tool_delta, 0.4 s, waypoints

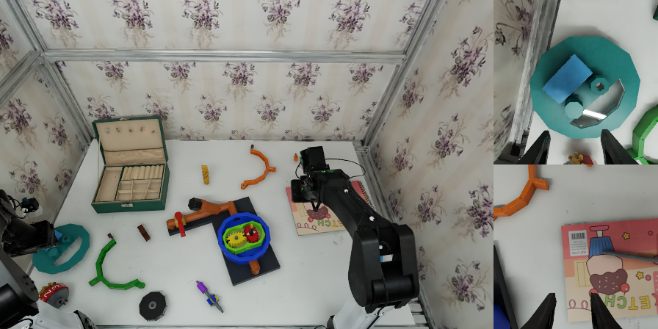R 188 753 521, -2 88 47, 100 0 3, 34. L -561 779 354, -5 98 18, 94 -1 33, 50. Camera 867, 1 76 65, 100 -2 0

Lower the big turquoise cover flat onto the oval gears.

R515505489498508504499 L499500500500499500501
